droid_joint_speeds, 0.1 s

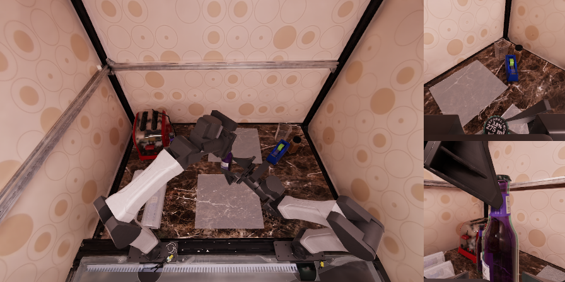R joints 45 79 25 66 -1 0, 289 -13 221, 68 70 22, 72 -70 0, 73. L joints -46 88 100 -43 0 0, 298 2 325, 61 -61 -51, -71 -71 0, 27. Camera -125 62 876, 64 -1 -77, -1 -100 0

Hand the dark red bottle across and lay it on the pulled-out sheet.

[0.00, 0.11, 0.11, 0.00, 0.00, 0.00, 0.00, 0.00, 0.00, 0.00, 0.00, 0.00, 0.00, 1.00]
